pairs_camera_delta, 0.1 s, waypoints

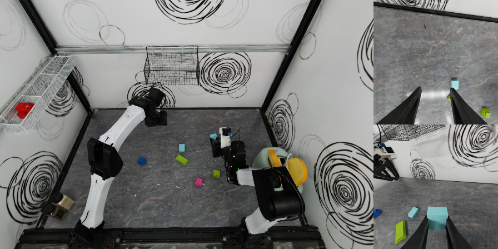R 136 73 908, -42 -53 73, 90 -17 39, 31. L -138 -6 950, 14 30 94, 99 -11 -11, 55. Camera 881, 1 -64 -77

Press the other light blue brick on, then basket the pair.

R: position x=+3 y=-23 z=-23 rotation rx=+6.1 ry=-0.7 rz=+1.4 grip=-31 | L: position x=+70 y=+62 z=+27 rotation rx=-0.4 ry=-4.2 rz=-0.4 grip=+1
